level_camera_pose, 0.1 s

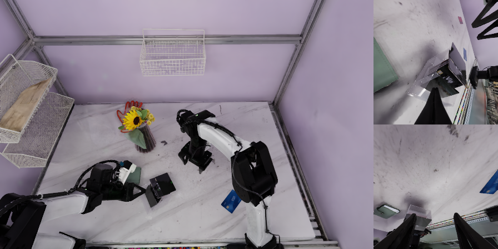R 25 774 413, -12 98 -15, 82 1 -57, 65. L -179 833 336, 77 58 26, 64 -69 -34, 0. Camera 882, 0 78 63, 100 0 0
R506693353488598485582501443065 L455708334577558526564431466000

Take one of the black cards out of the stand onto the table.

R498692348479592467583498444081 L456707334579556525561429465000
